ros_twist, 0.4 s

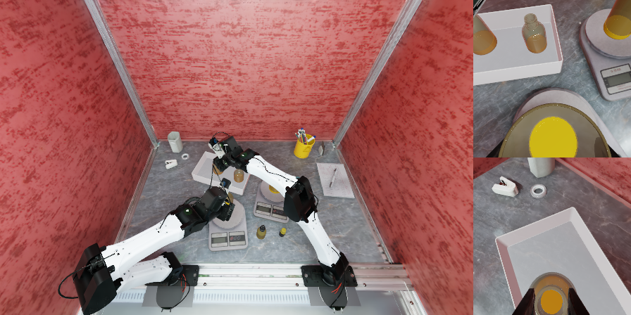R 461 151 148, 50 55 -67, 73 -68 0, 26. L 241 104 152, 64 -33 -69, -48 -88 -2, 66. Camera -129 55 872, 65 0 -76, 0 -100 0

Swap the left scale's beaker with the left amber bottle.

right_twist: {linear: {x: 0.000, y: 0.002, z: 0.000}, angular: {x: 0.01, y: 0.00, z: -0.01}}
right_gripper: {position: 0.012}
left_twist: {linear: {x: 0.000, y: -0.001, z: 0.003}, angular: {x: -0.01, y: -0.01, z: 0.02}}
left_gripper: {position: 0.052}
